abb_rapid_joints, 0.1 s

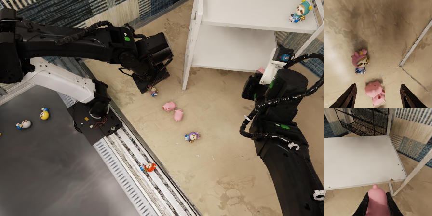R joints 38 96 66 7 2 0, 412 2 202, 75 52 -41, 58 -81 2, 25. L joints -24 59 38 -47 -5 -101, 210 230 80, 35 -6 -93, 91 -19 36, 62. Camera -22 -80 700, 27 33 -91, 78 -63 0
T_ROB_R: MoveAbsJ [37.8,96.0,65.8,6.9,2.4,-0.4], vmax, fine, tool0;
T_ROB_R: g_MoveTo 25.2;
T_ROB_L: MoveAbsJ [-23.9,58.9,37.8,-47.4,-5.1,-101.1], vmax, fine, tool0;
T_ROB_L: g_MoveTo 62.3;

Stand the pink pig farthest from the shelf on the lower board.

T_ROB_R: MoveAbsJ [37.2,97.3,68.1,10.0,4.4,1.0], vmax, fine, tool0;
T_ROB_R: g_MoveTo 22.0;
T_ROB_L: MoveAbsJ [-23.9,59.3,36.4,-50.3,-6.1,-101.4], vmax, fine, tool0;
T_ROB_L: g_MoveTo 63.2;
